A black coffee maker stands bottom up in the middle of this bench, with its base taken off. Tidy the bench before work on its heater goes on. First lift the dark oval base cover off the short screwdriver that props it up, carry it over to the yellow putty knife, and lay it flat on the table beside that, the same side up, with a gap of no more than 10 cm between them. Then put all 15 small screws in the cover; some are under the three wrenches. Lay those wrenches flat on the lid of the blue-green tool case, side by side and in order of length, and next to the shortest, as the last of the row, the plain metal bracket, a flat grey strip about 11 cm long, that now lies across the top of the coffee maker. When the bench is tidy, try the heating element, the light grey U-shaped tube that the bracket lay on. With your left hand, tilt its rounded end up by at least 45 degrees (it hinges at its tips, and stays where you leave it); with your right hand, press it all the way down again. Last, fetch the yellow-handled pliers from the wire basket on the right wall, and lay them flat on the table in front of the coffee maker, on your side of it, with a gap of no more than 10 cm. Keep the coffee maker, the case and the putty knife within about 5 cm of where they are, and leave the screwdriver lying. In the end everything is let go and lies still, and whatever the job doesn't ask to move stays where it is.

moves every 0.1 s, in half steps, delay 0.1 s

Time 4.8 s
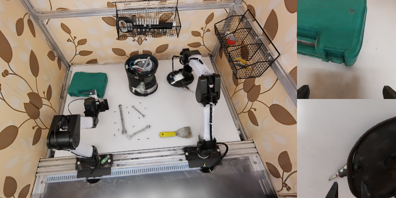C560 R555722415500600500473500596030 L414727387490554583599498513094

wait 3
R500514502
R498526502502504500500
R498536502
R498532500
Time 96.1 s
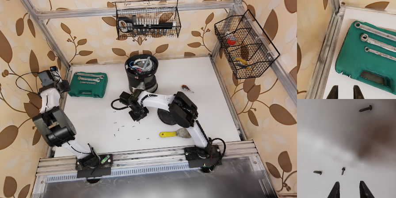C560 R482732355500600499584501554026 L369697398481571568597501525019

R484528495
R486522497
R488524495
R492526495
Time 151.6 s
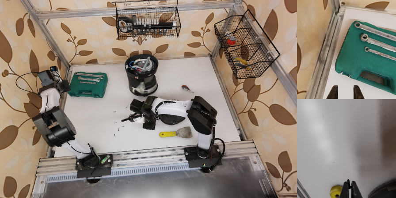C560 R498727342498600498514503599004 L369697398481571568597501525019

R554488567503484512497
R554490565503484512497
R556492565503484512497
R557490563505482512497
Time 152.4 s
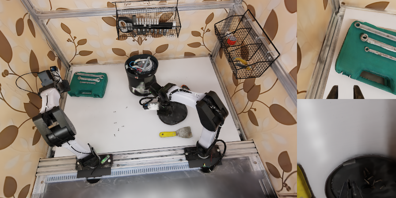C560 R515727361492600497507503600004 L369697398481571568597501525019

R526502528503490506497
R513512515501490506497
R503518506501492506497
R502524504499492506497
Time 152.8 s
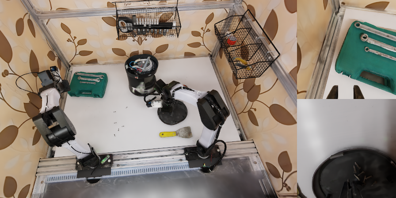C560 R519728365490600498506502600004 L369697398481571568597501525019

R502524504500494504497
R501522506502496504497
R503526506
R504528504
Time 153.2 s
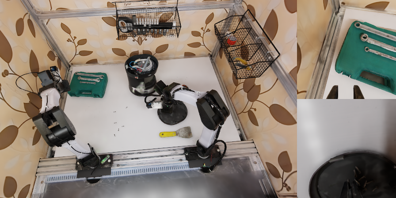C560 R519731365489599499504501600004 L369697398481571568597501525019

R503528506498496502497
R503520506498496502515
R504514504498496502515
R504510502498496502511
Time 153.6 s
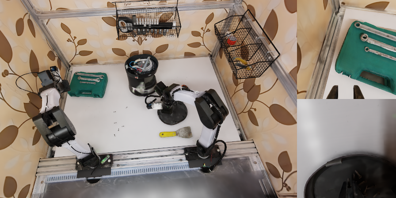C560 R519733366488599499503501600012 L369697398481571568597501525019

R504510500
R504510498
R504508498
R502506498
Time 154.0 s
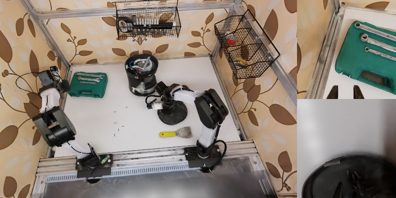C560 R519734366488599498502502600017 L369697398481571568597501525019

hold
hold
hold
R498474500500500500514
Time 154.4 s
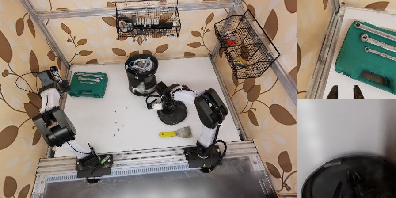C560 R519735366487599498501502600017 L369697398481571568597501525019

R496446500500500502514
R472436504502498504507
R445432507503498506500
R425450507503498508500
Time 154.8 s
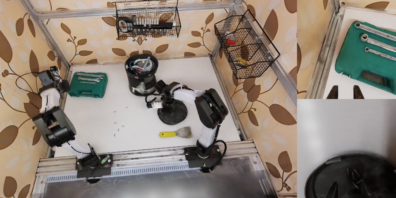C560 R517729368486599498500502600031 L369697398481571568597501525019

R416472499499498506500
R416494497496500504500
R416500499496500504500
R413494502499500506500
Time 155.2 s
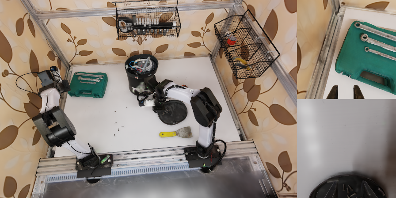C560 R504728368484599497496502600031 L369697398481571568597501525019

R409490504501502508500
R409490504501502508500
R409492506499502508500
R409494504499502508500
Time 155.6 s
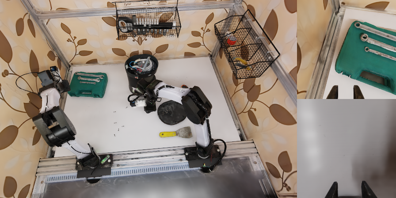C560 R490729369481598497493502600031 L369697398481571568597501525019

R409494504499500506500
R411492504499500506500
R411492504499500506500
R417492513499500506500
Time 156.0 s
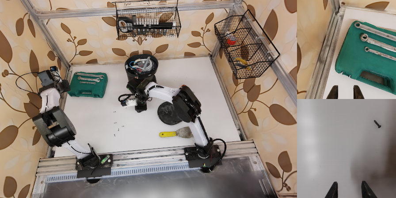C560 R478729370478597497491501600031 L369697398481571568597501525019

R422494521499500506500
R433496528
R443498531498500504500
R456506526
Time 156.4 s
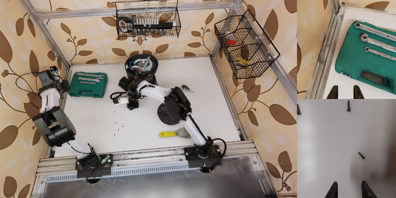C560 R465730376474597498490499599031 L369697398481571568597501525019

R466512521498500502500
R481510510
R490514505
R490512503
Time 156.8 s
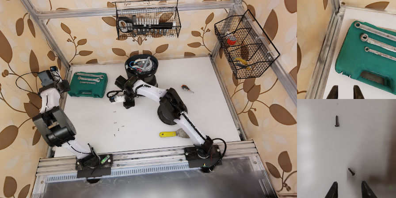C560 R460733379474596497489501599031 L369697398481571568597501525019

R490514505
R488508505
R487508507
R488508505
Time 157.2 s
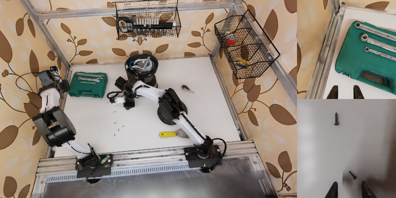C560 R460736379475597496489502599031 L369697398481571568597501525019

R488510505
R490514505
R494520503
R494516501
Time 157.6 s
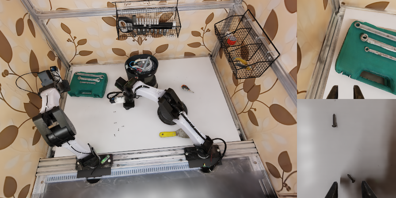C560 R459737379474596497489501599031 L369697398481571568597501525019

R494512501
R494506501
R494504501
R494504501
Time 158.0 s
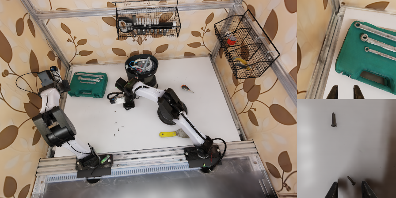C560 R459738379474596497489501599031 L369697398481571568597501525019

R494504501
R496504502
R496504500
hold
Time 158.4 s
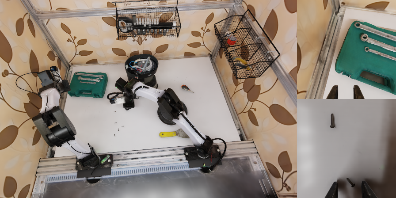C560 R459738379473596497489500599031 L369697398481571568597501525019

hold
R498496502
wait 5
R498498502500500500469
R500498500500500500469
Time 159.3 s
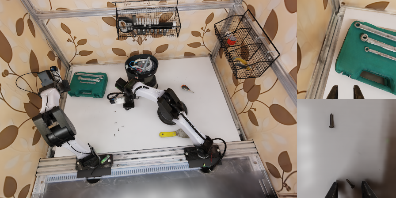C560 R459738380473596497489500599011 L369697398481571568597501525019

R500498500500500500489
R506506497
R507506495
R507506495
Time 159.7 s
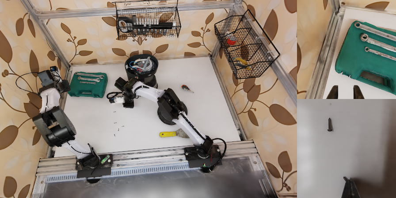C560 R458738380472596498489499599000 L369697398481571568597501525019

R506506497
R504502498
R504502498
R502502498
R502502498
hold
hold
R502502498
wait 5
R504484498498500500531
R504466498498500500531
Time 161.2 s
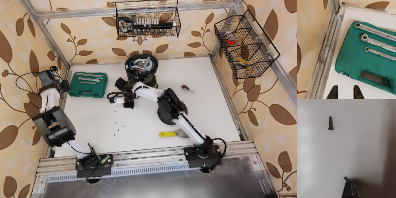C560 R458738379472596496489501599010 L369697398481571568597501525019

R504466500500500498521
R499466508
R491468513508500503500
R486470517509500507500
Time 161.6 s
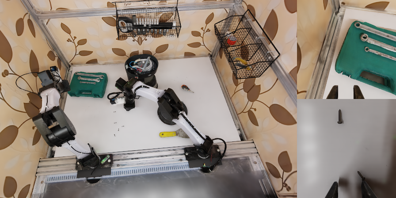C560 R460737377476597493489505599031 L369697398481571568597501525019

R486474517509500507500
R486474517509500507500
R485474515507500507500
R485476513507500507500
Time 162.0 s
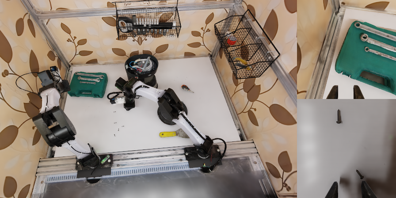C560 R460736378475597494489503599031 L369697398481571568597501525019

R491482509506500505500
R498496502
hold
hold
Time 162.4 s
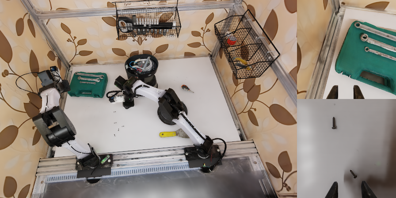C560 R459734380474596496489501599031 L369697398481571568597501525019

hold
hold
hold
hold
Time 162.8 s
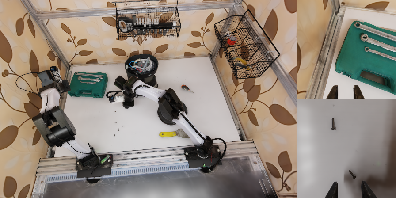C560 R459734380473596497489500599031 L369697398481571568597501525019

hold
R502496500
R500494500
R500494500
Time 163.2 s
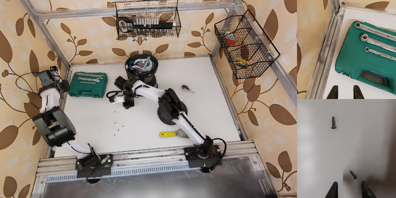C560 R459735380474596496489501599031 L369697398481571568597501525019

R500494500
R500472500
R500448500500500504500
R493452505499500508500
R485462511499500512500
R485494507497500514500
R488516505495500512500
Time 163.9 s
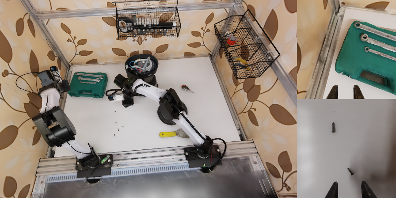C560 R458730381471596498489499599031 L369697398481571568597501525019

R490520503497500510500
R488520503497500510500
R488516503499498508500
R488512501499498508500
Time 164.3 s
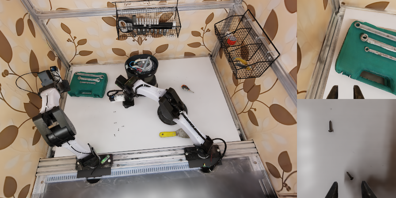C560 R458735381470595496490500599031 L369697398481571568597501525019

R488506501499498508500
R490508501497498506500
R490508501497498506500
R492510501497498506500
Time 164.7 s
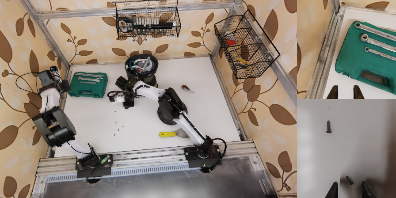C560 R457736381468595497490500599031 L369697398481571568597501525019

R492514499
R496518498
R496514498
R494510499
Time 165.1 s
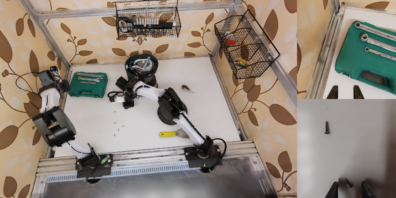C560 R457738381468595497490500599031 L369697398481571568597501525019

R494506499
R494504499
R494504499
R496506498
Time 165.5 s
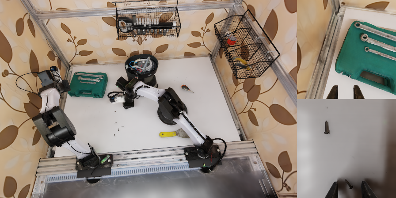C560 R457738381468595497490500599031 L369697398481571568597501525019

R496506500
R496506500
R498506498
R498506498
